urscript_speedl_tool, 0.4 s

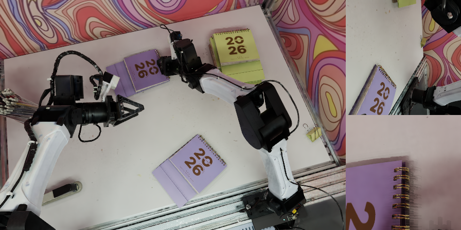R -31 766 447, -55 63 55, 83 42 35, 48. L -107 615 198, 89 41 18, 41 -91 0, 60. Camera 790, 0 96 29, 100 0 0

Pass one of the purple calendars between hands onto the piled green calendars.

speedl(in_tool([0.000, 0.000, 0.000, 0.00, 0.00, 0.00]), a=5) # right
rq_move(127) # right
speedl(in_tool([0.000, 0.001, 0.000, 0.00, 0.00, 0.00]), a=5) # left
rq_move(97) # left
